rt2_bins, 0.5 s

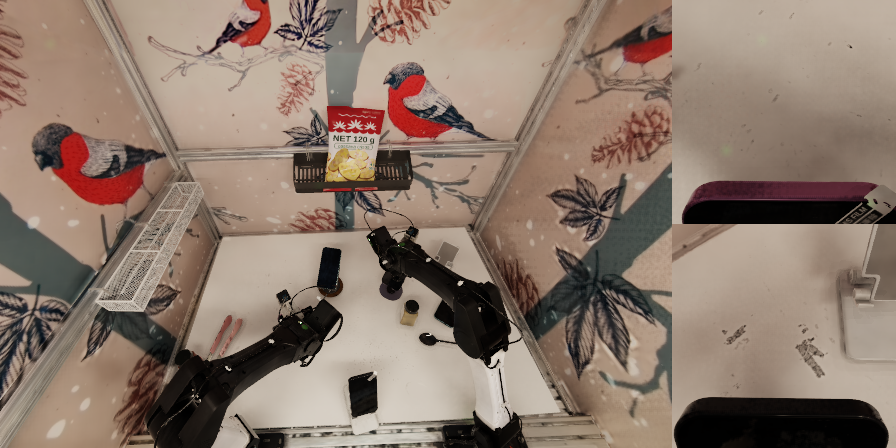R 487 -180 138, 55 -45 -70, -64 -77 0, 72. L 295 198 111, 62 39 -68, 52 -85 -1, 72. Camera -59 63 893, 69 -1 -72, -3 -100 -1

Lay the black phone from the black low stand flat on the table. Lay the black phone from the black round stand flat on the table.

0 128 127 158 128 128 128 96 128 128 158 128 128 130 95
